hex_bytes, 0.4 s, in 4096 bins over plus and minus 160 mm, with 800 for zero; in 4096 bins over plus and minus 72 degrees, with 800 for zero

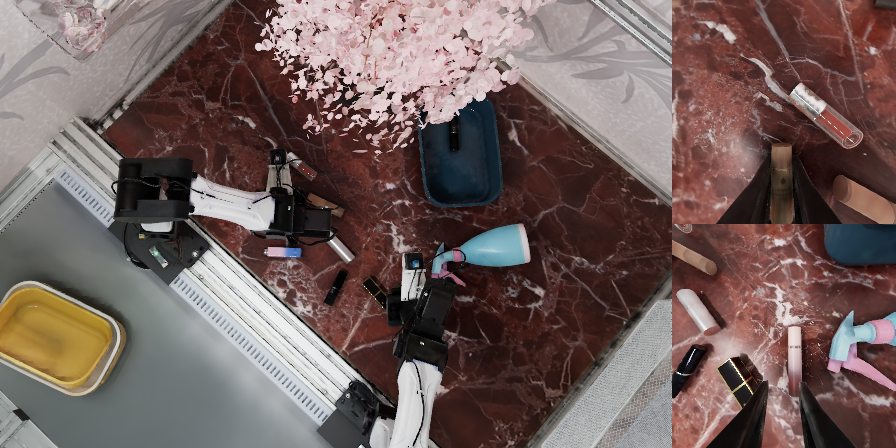R 151 1282 69, -6 85 52, 100 3 7, 34. L -104 1322 279, -2 84 53, 100 1 3, 19. Camera 1336, 1 99 16, 100 -1 0

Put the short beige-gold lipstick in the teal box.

82380D7F27FE8067FFA247F77F37F98007F2800FFF
